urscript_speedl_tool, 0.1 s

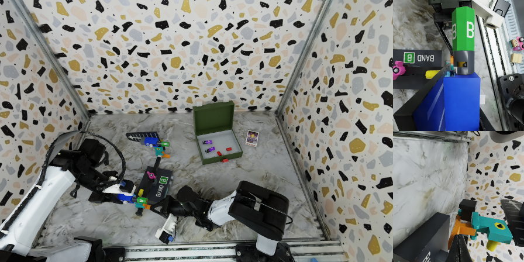R -166 783 266, -94 33 11, -33 -94 -2, 0. L -262 680 272, 45 89 -6, -18 3 -98, 32. Camera 884, 0 77 64, 100 0 0

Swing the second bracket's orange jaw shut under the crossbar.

speedl(in_tool([-0.007, -0.007, 0.008, 0.01, 0.02, 0.05]), a=5) # right
rq_move(255) # right
speedl(in_tool([0.014, -0.006, 0.017, -0.05, -0.26, -0.02]), a=5) # left
rq_move(255) # left
